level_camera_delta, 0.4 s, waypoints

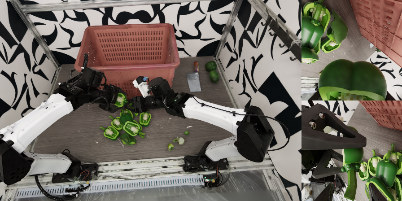R -100 617 399, -87 47 18, 48 68 56, 52. L -145 621 431, 58 74 35, 31 -60 74, 65. Camera 841, -1 82 57, 100 2 0

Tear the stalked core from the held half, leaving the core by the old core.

R490500509502503501499 L500500500500500500497
